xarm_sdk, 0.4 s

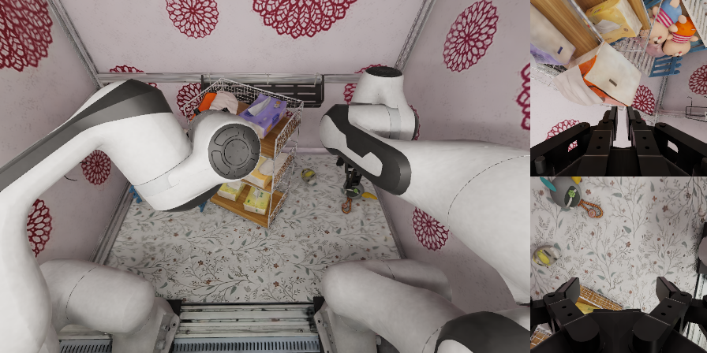R 331 -302 327, 2 -2 -100, -100 -2 -2, 85. L 333 94 517, 80 34 -49, -53 79 -31, 12. Camera -140 -48 878, 65 -2 -76, -2 -100 1
right.set_servo_cartesian([330.9, -302.2, 326.8, -178.7, -1.0, -88.8])
right.set_gripper_position(849)
left.set_servo_cartesian([333.2, 94.4, 516.5, -147.4, 54.5, -118.8])
left.set_gripper_position(116)

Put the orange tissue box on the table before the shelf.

left.set_servo_cartesian([337.4, 88.7, 475.7, -104.8, 25.8, -74.7])
left.set_gripper_position(590)
